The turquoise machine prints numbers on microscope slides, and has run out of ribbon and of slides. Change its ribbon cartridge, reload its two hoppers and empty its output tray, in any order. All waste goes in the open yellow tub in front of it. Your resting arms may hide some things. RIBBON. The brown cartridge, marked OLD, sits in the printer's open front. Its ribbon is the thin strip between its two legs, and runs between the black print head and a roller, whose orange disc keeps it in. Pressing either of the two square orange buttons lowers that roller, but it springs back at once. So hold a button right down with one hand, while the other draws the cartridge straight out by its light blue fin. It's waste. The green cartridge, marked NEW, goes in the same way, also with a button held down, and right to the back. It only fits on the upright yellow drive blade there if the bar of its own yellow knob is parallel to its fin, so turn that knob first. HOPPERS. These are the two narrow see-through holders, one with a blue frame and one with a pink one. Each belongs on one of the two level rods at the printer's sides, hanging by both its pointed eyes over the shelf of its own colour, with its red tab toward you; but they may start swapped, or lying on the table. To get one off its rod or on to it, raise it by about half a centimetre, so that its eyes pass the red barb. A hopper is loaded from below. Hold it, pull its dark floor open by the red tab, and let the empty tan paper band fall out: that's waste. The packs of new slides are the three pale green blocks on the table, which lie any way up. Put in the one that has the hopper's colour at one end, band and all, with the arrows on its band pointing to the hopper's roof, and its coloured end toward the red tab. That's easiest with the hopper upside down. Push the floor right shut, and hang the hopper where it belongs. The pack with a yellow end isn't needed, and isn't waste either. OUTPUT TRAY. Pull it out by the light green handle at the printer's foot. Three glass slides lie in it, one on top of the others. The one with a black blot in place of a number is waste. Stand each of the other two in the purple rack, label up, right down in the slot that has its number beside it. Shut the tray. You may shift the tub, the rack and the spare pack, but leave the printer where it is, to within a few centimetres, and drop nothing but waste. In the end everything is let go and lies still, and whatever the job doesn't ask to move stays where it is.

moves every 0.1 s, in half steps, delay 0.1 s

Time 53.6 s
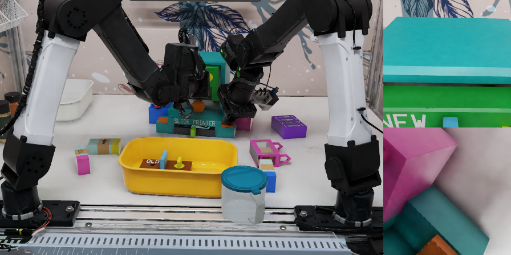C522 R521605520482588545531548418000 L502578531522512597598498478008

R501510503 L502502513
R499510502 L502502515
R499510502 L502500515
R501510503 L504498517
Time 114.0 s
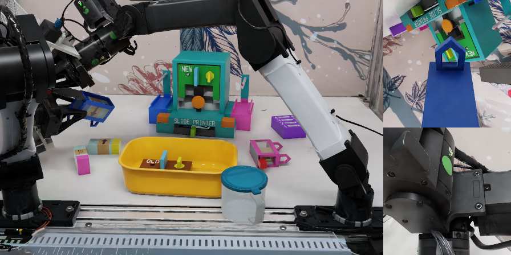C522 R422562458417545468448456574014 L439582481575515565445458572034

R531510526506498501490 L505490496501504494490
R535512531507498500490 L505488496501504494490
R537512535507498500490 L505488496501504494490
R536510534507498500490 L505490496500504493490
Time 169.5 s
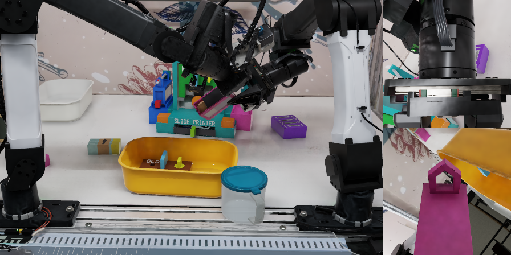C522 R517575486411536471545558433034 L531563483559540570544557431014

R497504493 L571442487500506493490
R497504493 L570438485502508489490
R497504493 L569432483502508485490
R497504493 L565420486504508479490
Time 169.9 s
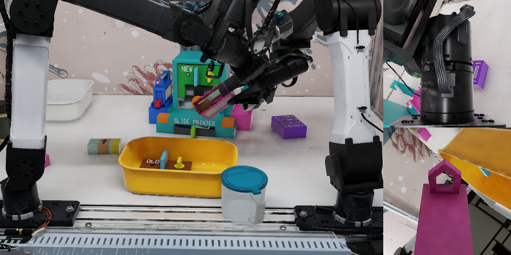C522 R517575486411536471545559433034 L539556482559540570543558431014

R497504493 L564408488504508474490
R497506493 L552418487504508474490
R498508492497498493490 L549418485504510470490
R499512490496496491490 L545420483505510468490
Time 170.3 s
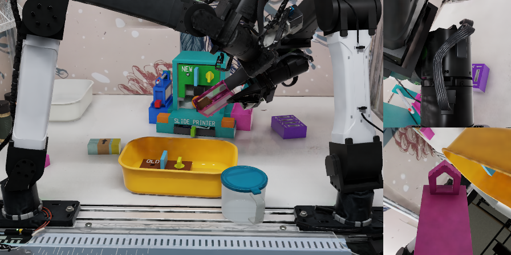C522 R517574486410534472544560433034 L542554483556542571542559431014

R499512490496496491490 L545418483506510466490
R499512490496496491490 L546418482506510466490
R499512490496498491490 L546420482505510465490
R499512490496498491490 L545420483505510465490
R499512490495498492490 L546420482506512466490
R499512490496496491490 L513468489501502487540
R499512490496496491490 L482514496499492506540
R498512492497498493490 L468510483496496510540
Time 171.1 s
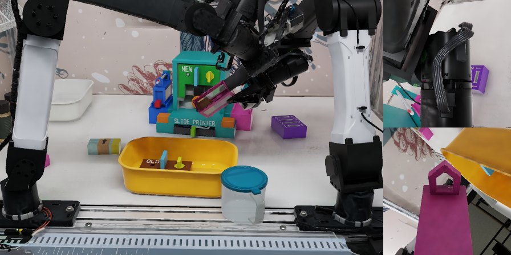C522 R517575486411535471545559433034 L542554483557542571542559431038

R502506497 L458504469497500512540
L458494442495510511537
L463478423492518509518
R500504500515496507490 L447488433485528517500
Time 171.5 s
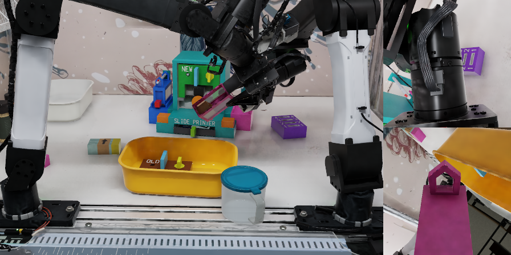C522 R516576485412537469548557433034 L537557479554548569536561429093

R500510500532492513490 L430510450479534527500
R498510499544488516490 L398534468471538536500
R498506499551486517490 L374546479464538539500
R496494500557486518490 L359550482459536536500
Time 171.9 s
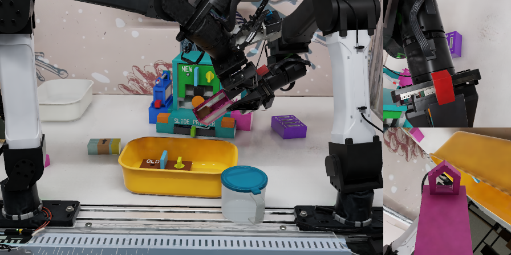C522 R517579484412537470548564440034 L526557473556560556520556420094

R494486499558484519490 L354550474456534534500
R491478492558484519490 L356554468453532527500
R487476490556484520490 L359556463450528524500
R485478482551484520490 L361556459450522516500
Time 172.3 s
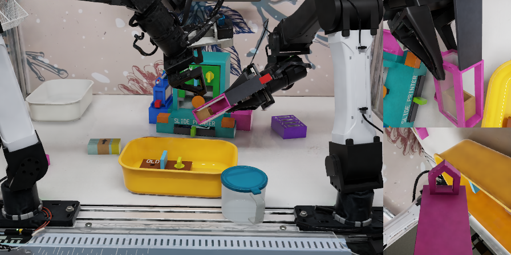C522 R516579483412538473546579459034 L502563476550578538505541409094

R485476482546484521490 L363552456450516512500
R486478480543486522490 L367550453451510503500
R485480479539486521490 L369546453453504497500
R485480474536486522490 L376546454454494491500
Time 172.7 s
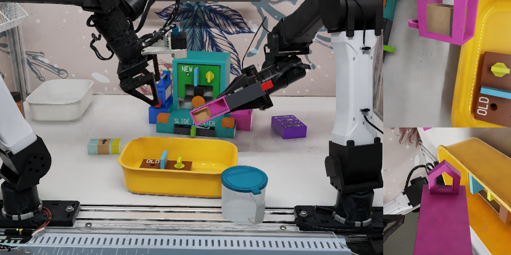C522 R515579480412538473544587477034 L477572475545587521506521402094

R484478472532486524490 L381542457457486486500
R486480470529486525490 L390542461463480480500
R486480470527488526490 L399540466470474477500
R486482470528488524490 L410538475481470474500
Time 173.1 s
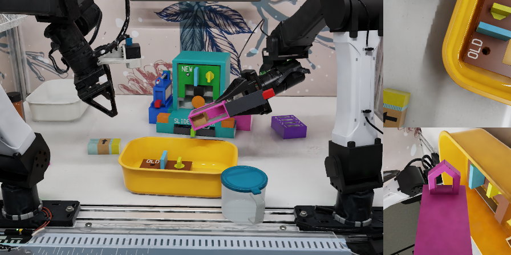C522 R514580475412536470541590489034 L454580474545588513525502403094

R487484468528486524490 L415534485491468473500
R488488469530486521490 L417538489497464475500
R489494472531486519490 L417540489499462478500
R489494472532486517490 L418540488505462480500
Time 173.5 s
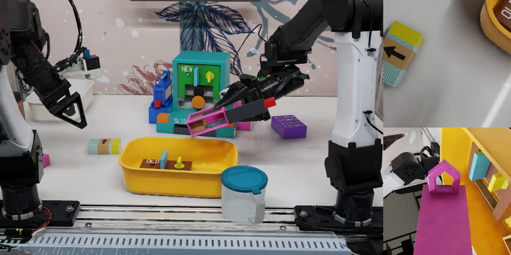C522 R513582469412535467537593499034 L435588474548585521551492414094

R489494477532486517490 L415536493510460483500
R491502480528486512490 L413534489517458487500
R493512484522488506490 L411534488520456491500
R497514486523490505490 L420530481521458496500
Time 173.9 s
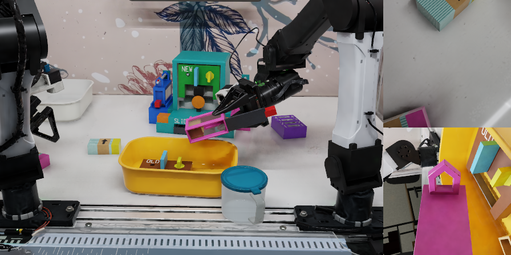C522 R512583465413535465534594509034 L419594472544583534572491431094

R499512490525490501490 L429526482521462501500
R503516495531490500490 L448514482516470500500
R504520500535488500490 L460506485514476499500
R503512499555480506490 L484496495511488497500
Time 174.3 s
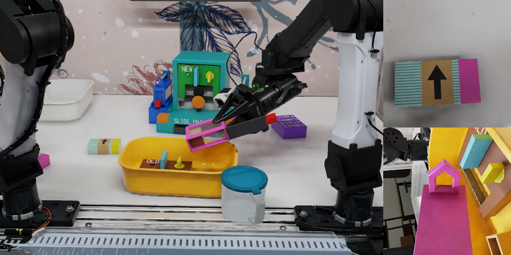C522 R513587463415539464535592518034 L402601467529581551589496455094

R497502498574470510490 L503496502510498495500
R493490496589462512490 L517494506510504492500
R492484498597460515490 L520496505508504491500
R494486499597460515490 L522496506506504490500
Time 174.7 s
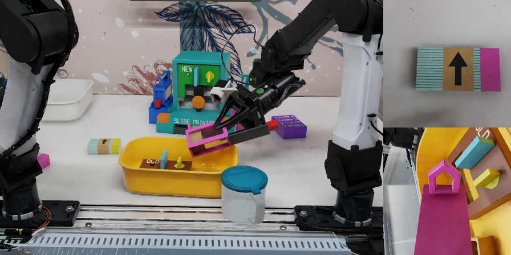C522 R513589462419547465530585543034 L399601466524581553591499460094

R493490500597458515490 L520496505506502490500
R492490502598458513490 L518496504505502491500
R491488504599458514490 L512496503504502493500
R489480498587464516490 L509496501
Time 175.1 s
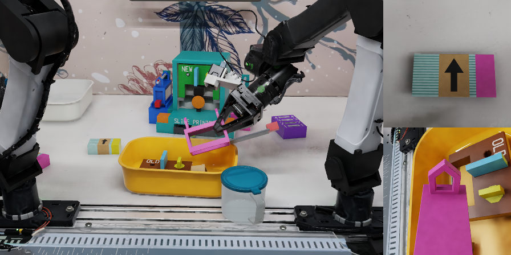C522 R512587460423557472511555582034 L400600467527579555591498459094

R488472493574468517490 L506498499
R488476500551478512490 L504500498
R491484506534486509490
R493492512521492508490
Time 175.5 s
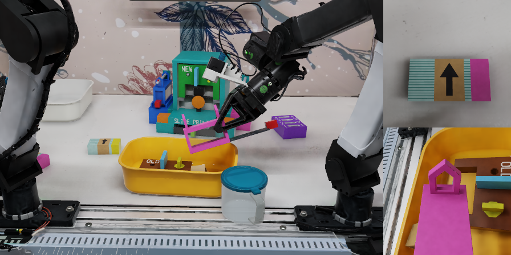C522 R511585457423561479496529596034 L401600467528578556591497458094

R493492512515496507490
R494492510513496506490
R494492510513498506490
R495492509510498506490
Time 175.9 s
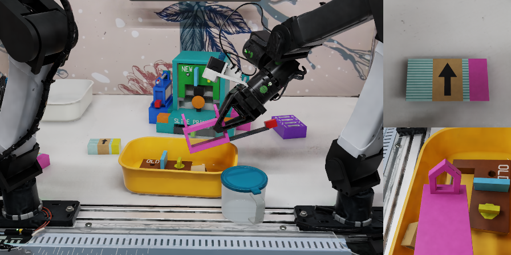C522 R511585458423561480494525597034 L402600467529578556591497458094

R494494506507498504490
R496494502
R497496501
hold
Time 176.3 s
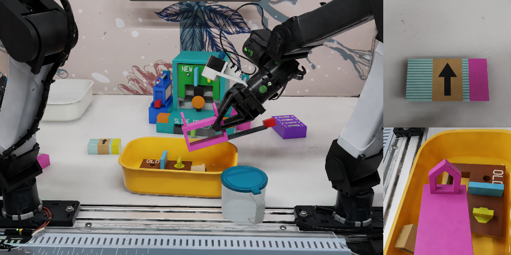C522 R511584459422560481493521597034 L402600467529578556591497458094

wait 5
L506528520
L515556537500498504500
L514552534
L497530524500492504500
